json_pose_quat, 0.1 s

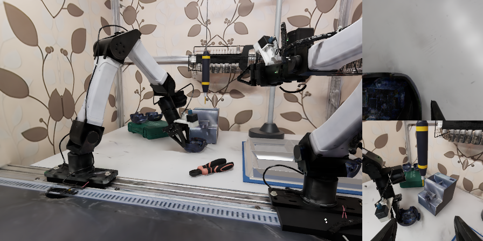R 272 -153 292, 69 72 -13, 72 -69 -1, 66. L 300 68 43, -11 -48 -87, -86 49 -16, 19. Camera -508 -114 287, 96 23 -18, 24 -97 0
{"right": {"position": [0.272, -0.153, 0.292], "rotation": [0.263, -0.692, -0.292, -0.606], "gripper": 0.066}, "left": {"position": [0.300, 0.068, 0.043], "rotation": [0.167, 0.468, -0.847, 0.188], "gripper": 0.019}}

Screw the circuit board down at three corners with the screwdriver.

{"right": {"position": [0.273, -0.154, 0.290], "rotation": [0.264, -0.696, -0.290, -0.602]}, "left": {"position": [0.301, 0.072, 0.058], "rotation": [0.166, 0.470, -0.846, 0.189], "gripper": 0.020}}
